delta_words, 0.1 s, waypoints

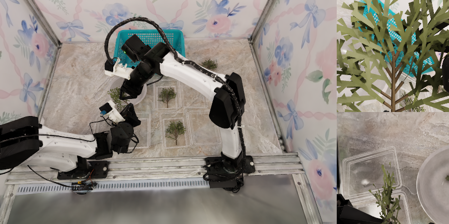R -166 626 415, -62 78 -8, 14 21 97, 57. L -156 694 386, 7 16 98, 78 -63 4, 7. Camera 838, 0 89 46, 100 0 0

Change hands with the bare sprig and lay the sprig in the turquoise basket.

R left 8 down 8 near 1 tipnear 1 tipleft 1 open 1 L up 1 tipaway 0 close 7
